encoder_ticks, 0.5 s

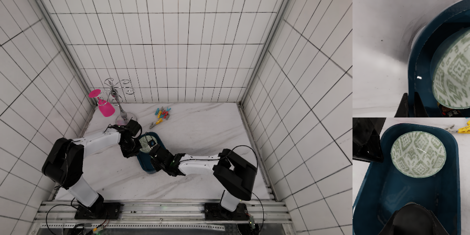R joints 61 95 50 -3 14 16, 243 39 90, 54 45 -71, 64 -77 1, 38. L joints -26 96 60 -47 2 -55, 279 163 60, 10 -9 -99, 48 -87 13, 6. Camera -145 -74 870, 65 1 -76, 1 -100 -1
2744,3126,2617,2010,2211,2227,38,1756,3139,2736,1508,2073,1417,6

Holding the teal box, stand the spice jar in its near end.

2752,3092,2624,1972,2217,2232,62,1756,3139,2736,1507,2073,1417,28
